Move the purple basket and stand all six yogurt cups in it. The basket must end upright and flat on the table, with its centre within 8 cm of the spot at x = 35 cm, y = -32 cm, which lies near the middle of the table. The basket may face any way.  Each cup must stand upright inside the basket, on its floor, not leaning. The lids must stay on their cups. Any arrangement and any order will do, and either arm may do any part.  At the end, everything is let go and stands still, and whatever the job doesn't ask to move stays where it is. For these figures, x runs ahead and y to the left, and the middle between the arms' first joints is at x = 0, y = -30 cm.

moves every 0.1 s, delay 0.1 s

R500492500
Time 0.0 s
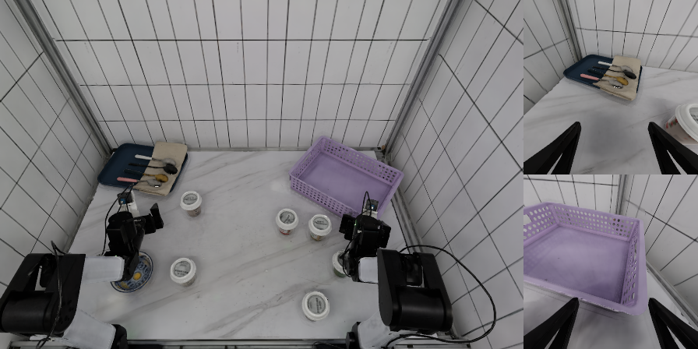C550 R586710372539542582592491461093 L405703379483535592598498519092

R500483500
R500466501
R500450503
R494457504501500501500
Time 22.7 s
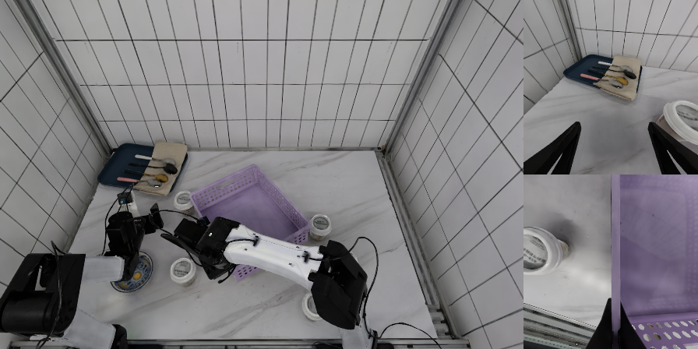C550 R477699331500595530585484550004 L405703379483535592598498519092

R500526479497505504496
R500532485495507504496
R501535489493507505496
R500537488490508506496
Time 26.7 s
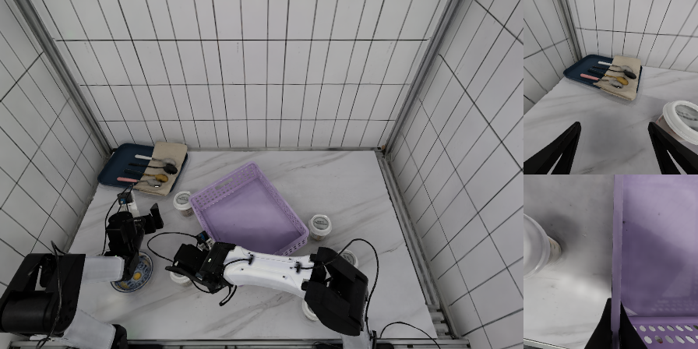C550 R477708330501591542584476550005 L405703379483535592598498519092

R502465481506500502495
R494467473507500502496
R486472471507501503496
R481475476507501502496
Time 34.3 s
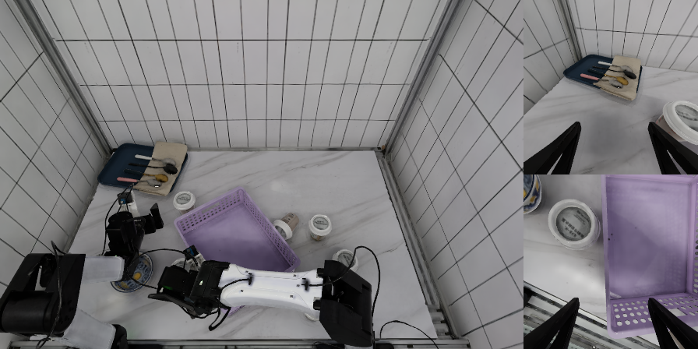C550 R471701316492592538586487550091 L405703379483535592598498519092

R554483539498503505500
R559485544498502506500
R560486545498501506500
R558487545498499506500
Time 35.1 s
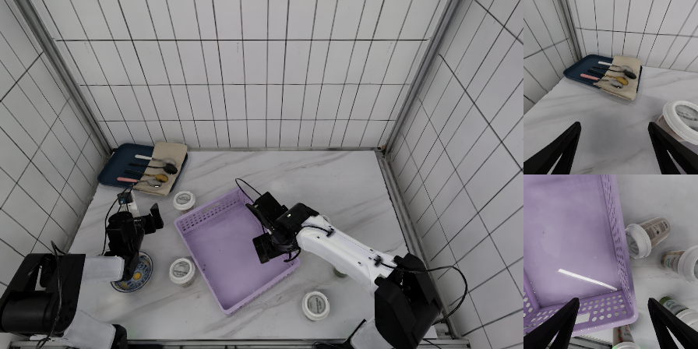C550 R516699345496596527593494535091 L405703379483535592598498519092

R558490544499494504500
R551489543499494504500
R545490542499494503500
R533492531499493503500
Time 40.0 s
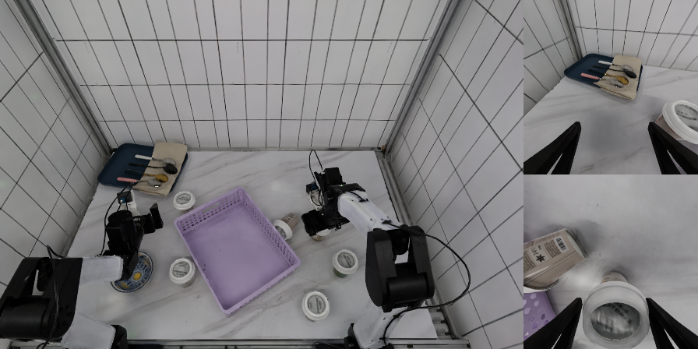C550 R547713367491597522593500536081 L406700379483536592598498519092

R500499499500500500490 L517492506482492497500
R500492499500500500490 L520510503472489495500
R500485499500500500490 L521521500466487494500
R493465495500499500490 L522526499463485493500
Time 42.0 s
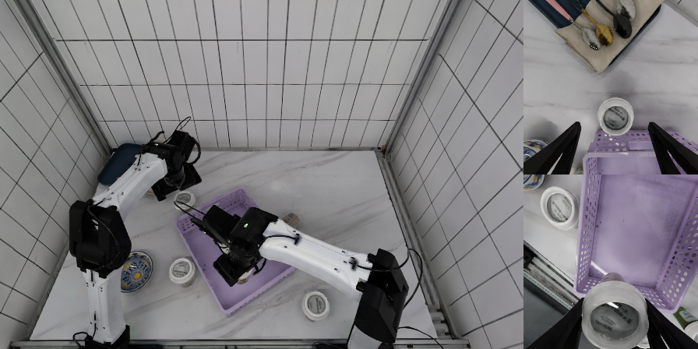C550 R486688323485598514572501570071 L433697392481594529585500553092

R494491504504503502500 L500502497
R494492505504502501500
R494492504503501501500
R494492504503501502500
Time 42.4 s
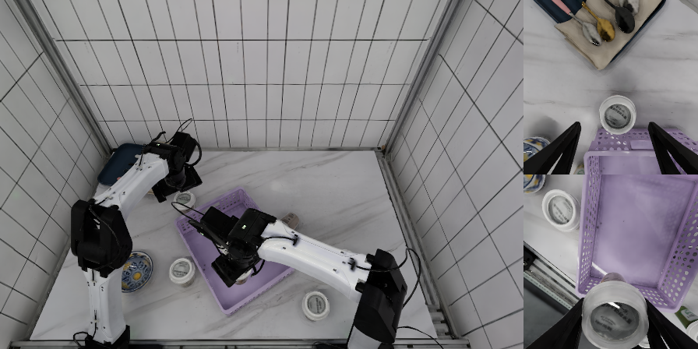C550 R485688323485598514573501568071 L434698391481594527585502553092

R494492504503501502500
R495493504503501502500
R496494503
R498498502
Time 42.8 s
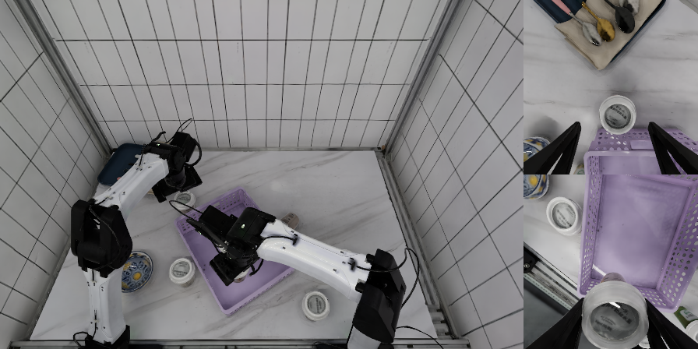C550 R484686324484597516573501568071 L434698391481594527585502553092

hold
hold
hold
hold
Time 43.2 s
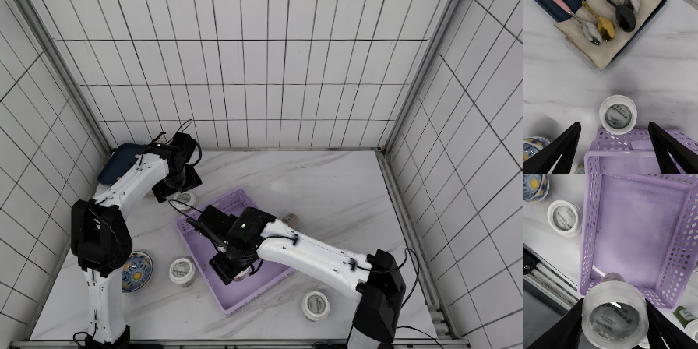C550 R484686324484597517574500568071 L434698391481595526585502553092

L500498501
L500498501
R497512500 L503507501
R496523499 L506516501
R497541499 L507526501
R498552498 L506531503
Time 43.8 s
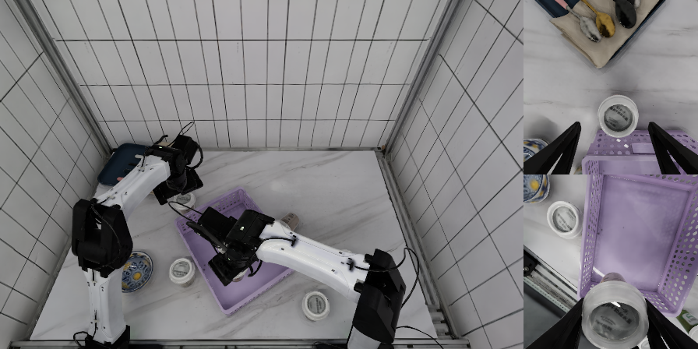C550 R483689324484597517574500568071 L434701390481595526585503553092

R498553501 L503529505
R495550502 L501526507
R494538504502500503500 L501519507
R494528504502500503500 L501515506
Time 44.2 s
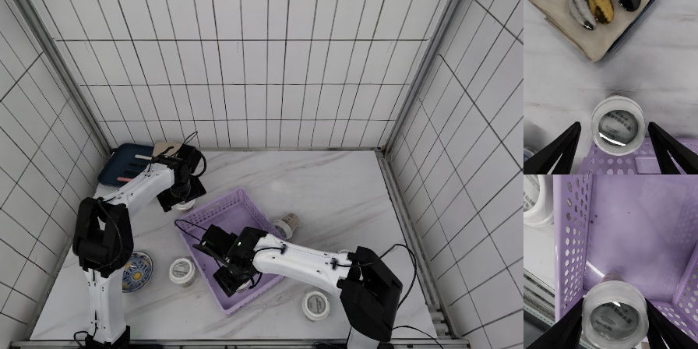C550 R484706323486598516574499568071 L435709390481595526585502552092

R494517503502500503500 L500511505
R497513502 L500508504
R500509500 L499507502
R502508499 L499507501
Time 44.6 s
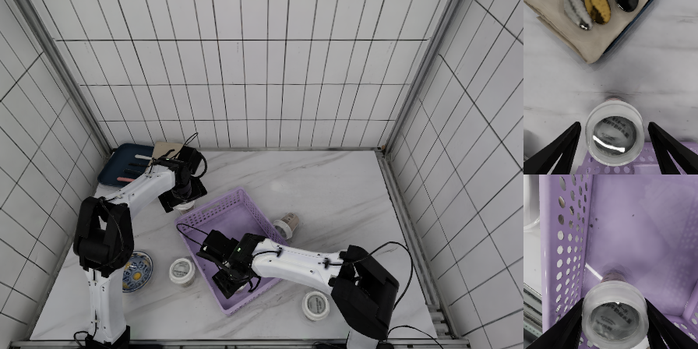C550 R482710324483597518573501568071 L436711391482594528585501553092

R503507498 L498508500
R504507498 L499508500
R505507498 L499506500
R505507498 L499504500
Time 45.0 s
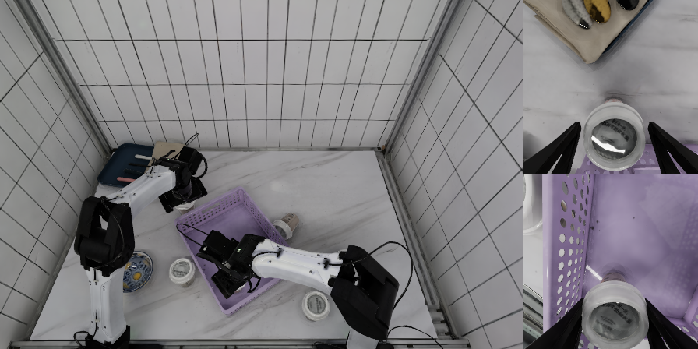C550 R482711324482597518573501568071 L436712391482594528585501553092

R505507498
R503504499
R502502500
hold
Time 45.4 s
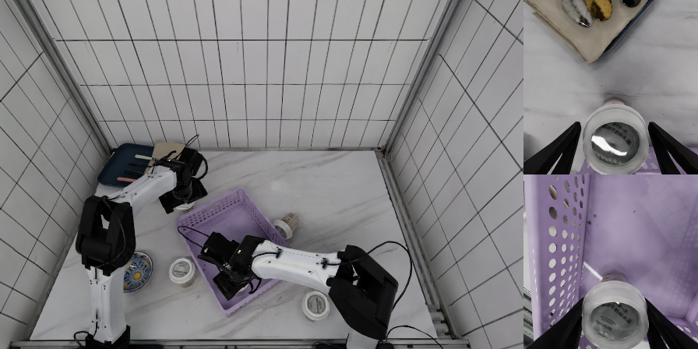C550 R483712324484597517573500568071 L436713391481594527585502553092

hold
R500500500500500500515 L500499500500500500495
R500500500500500500515 L500499500500500500495
R501499500500500499510 L500499500500500500490
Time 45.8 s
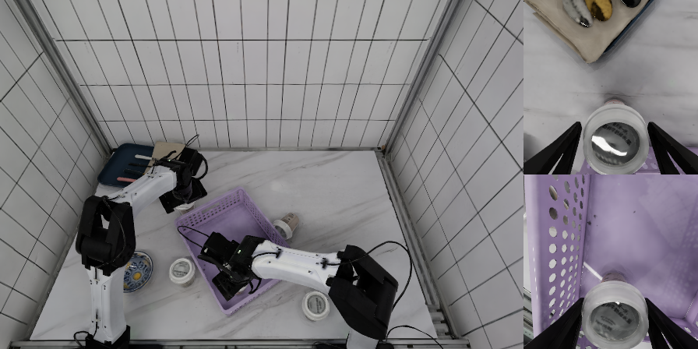C550 R483712324483597518573500568080 L435713391481594527585502553089

L500498500500500500490
R502492500 L500498500500500500490
R502484500499499499500 L500498500500500500490
R506465505500494498500 L500493500500500500490
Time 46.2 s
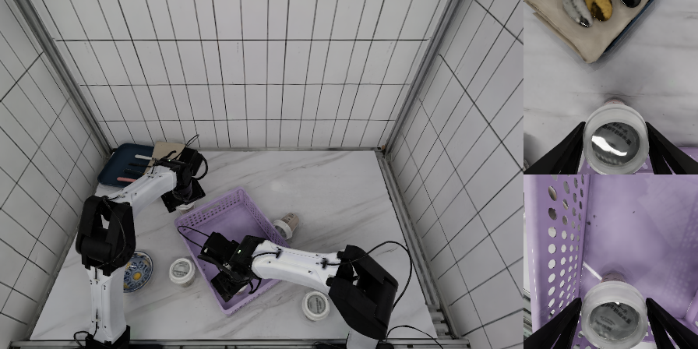C550 R483712324484597518574500568085 L435713391481594527585502553077

R510447510502488498500 L500488500500500500490
R521448517504478495500 L500472500500500500490
R533456522505470493500 L501457502501500500495
R542473525506462491500 L501443502501500499495
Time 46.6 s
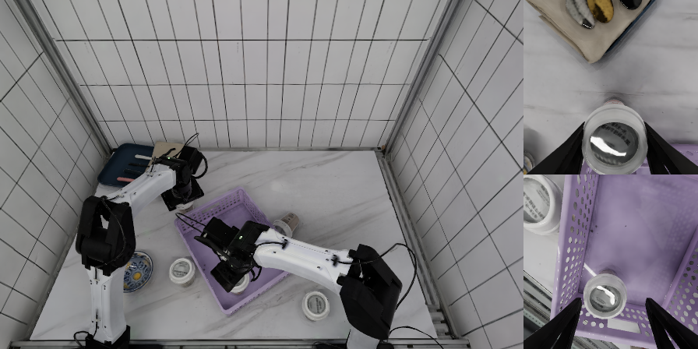C550 R483702327484597519568497573085 L435711391480595526585503553071

R543485526507456490500 L500438498500500500495
R541490527509452491500 L498446493498500500505
R540493526510450492500 L498459488496500501500
R537493526511449494500 L503480480494498502500
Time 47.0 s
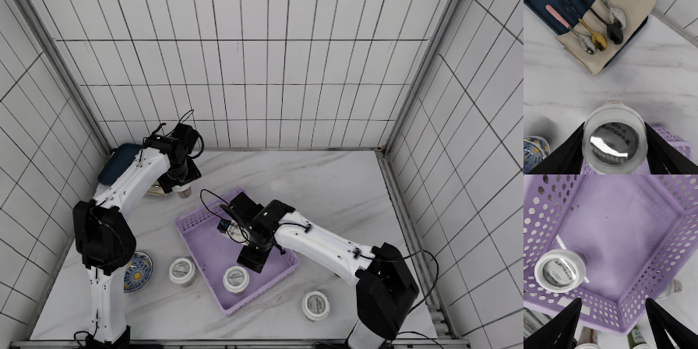C550 R499697340488597521535484592085 L436689394482593532584498553071

R533492529512448497500 L508493474493497502500
R531491530513447500500 L517500465495494501500
R529491531514447501500 L524499460497491501500
R526491529515447503500 L529495451499488500500
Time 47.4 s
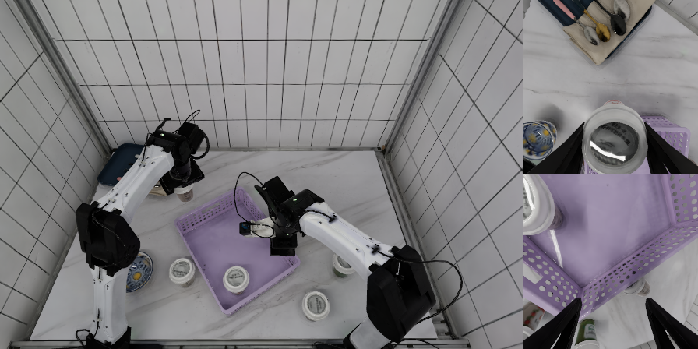C550 R514698351485596524494475597085 L441689387480595525583503555071

R523491528515448505500 L532484448503486499500
R517498522513454506500 L526477452506485498500
R511504517511459507500 L519477458506485499500
R502510508507469506500 L508482470505487499500
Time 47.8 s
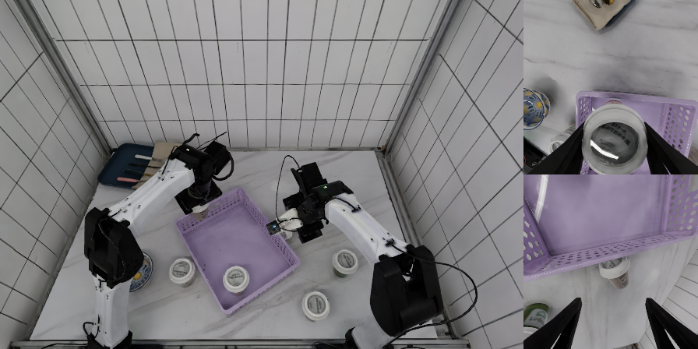C550 R527697361473592527458463583085 L454690373477595522579504562071

R495513502504476505500 L501487478503489500500
R492508498502484504500 L494488487502492500500
R492503498501490504500 L492486491502495501500
R494500498500494504500 L492486494502497501500
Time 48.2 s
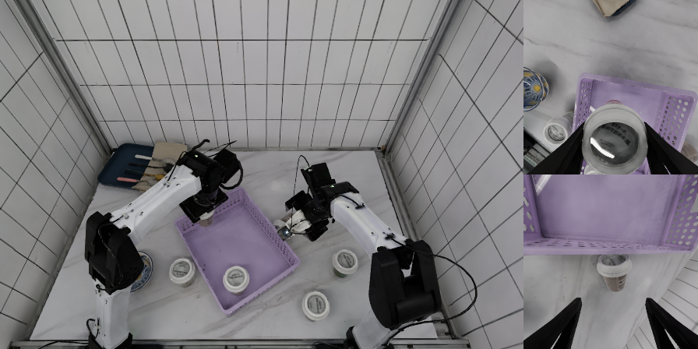C550 R528700363467591526443459571085 L458689367476595522573503569071

R495501497499496504500 L492486494
R496501496498497504500 L493486495
R496502495498497503500 L494486495
R496502495498498503500 L495487496
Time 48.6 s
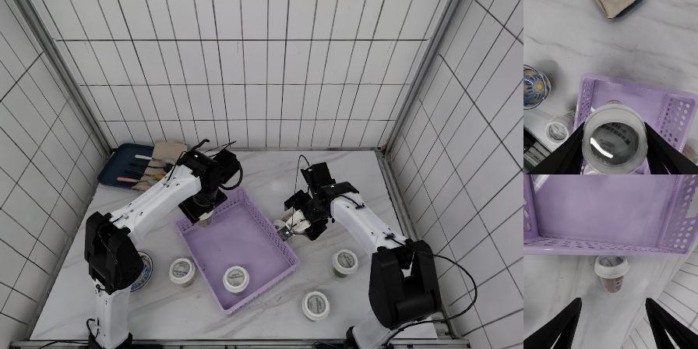C550 R527700364465590526441457569085 L457689367475594521571504570071

R498502496498498502500 L496490497
R499501498 L498495498
hold
hold
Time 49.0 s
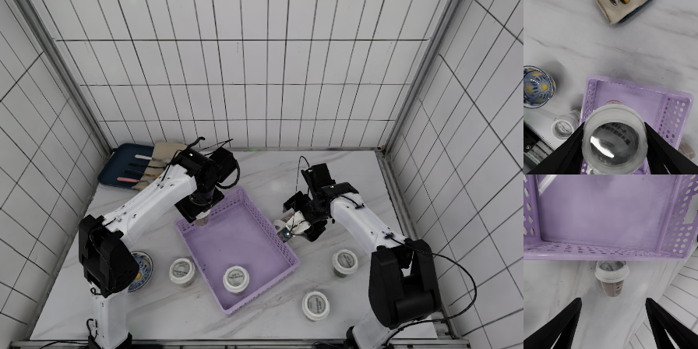C550 R526701363462589524441457568085 L455685366475594523571502570071

hold
L501502500
L501502501
L501502501
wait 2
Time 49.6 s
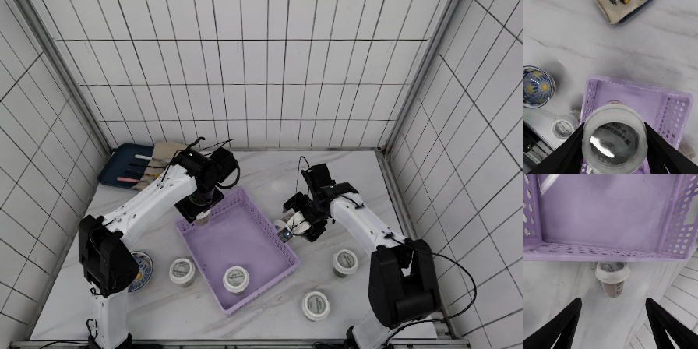C550 R526701362462590523441457568085 L455685366475594523571502570071

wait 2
R497507504 L502513498
R493514507 L502525495
R488526511 L503541495
R485535513 L504545499502500498500
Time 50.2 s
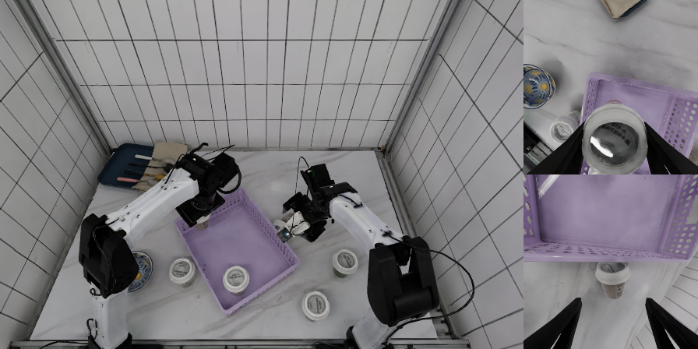C550 R525703363462590523441458568085 L455691364472594520571506570071

R483538512 L506542505505499496500
R482536512 L507538509507499495500
R486526513503502500500 L508527510507499494500
R489519512504502500500 L508520510507499495500
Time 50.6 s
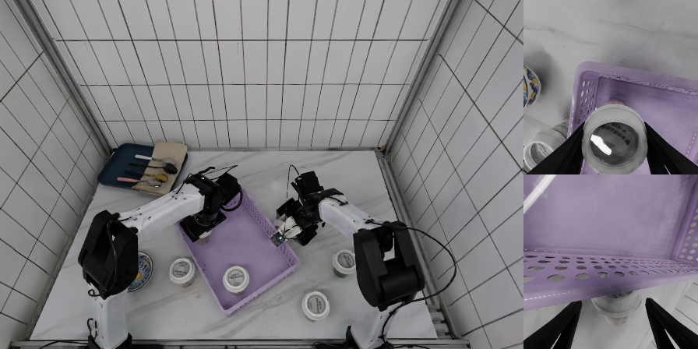C550 R521715365462590520440459569085 L454707361471594518571509569071

R492512509504502500500 L507511510506499495500
R494509506503502499500 L505508508504500497500
R496507503 L503504505503500498500
R498506501 L502502503
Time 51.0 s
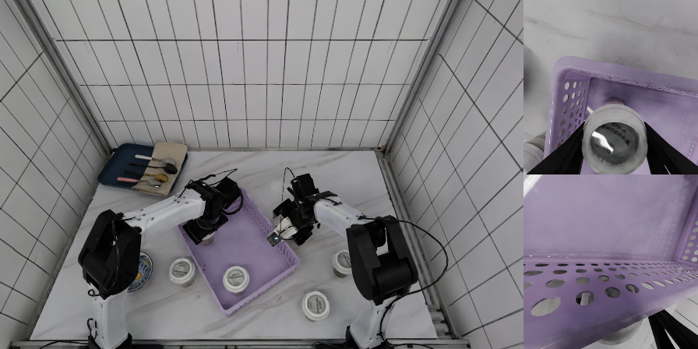C550 R519718368462590523440457568085 L456711363474594522571504570071

R499505501 L500502501
R499505500
R499505499
R499505499
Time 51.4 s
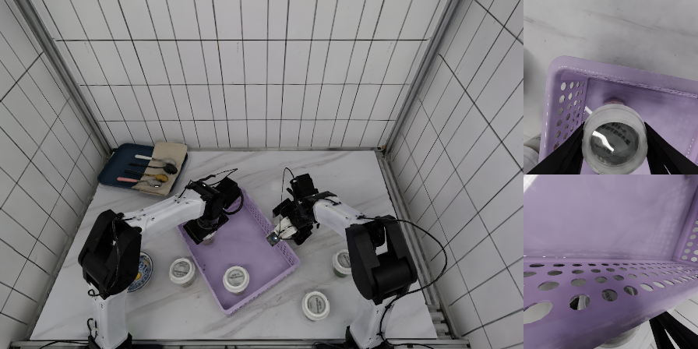C550 R519718368462589523441457568085 L456712364474594522571503570071

R499504499
R499503500
hold
hold
